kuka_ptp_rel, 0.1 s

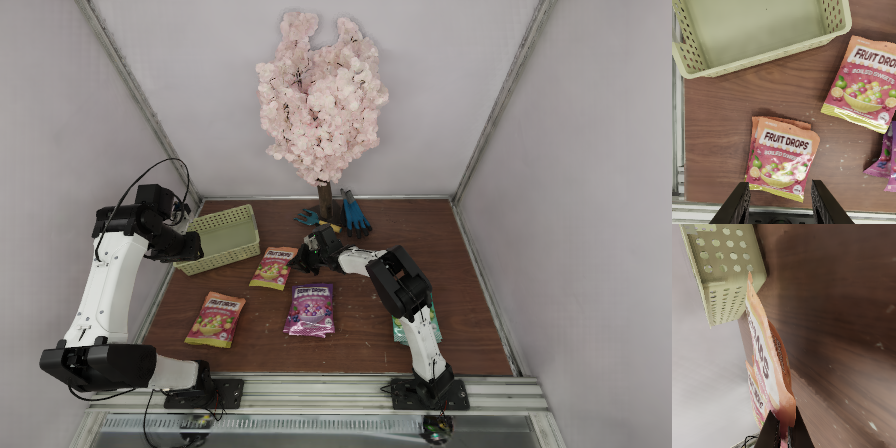R joints 37 123 79 4 -39 65, 371 102 70, 10 86 -50, -12 -49 -86, 7. L joints 5 81 97 -87 0 0, 280 329 267, 32 2 -95, 8 -100 0, 41. Camera -125 -71 871, 65 2 -76, 1 -100 -2

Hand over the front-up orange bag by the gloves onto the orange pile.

R: PTP_REL {A1 0.04, A2 0.13, A3 -0.09, A4 0.17, A5 0.01, A6 0.05}
R: GRIP(0.0)
L: GRIP(41.6)
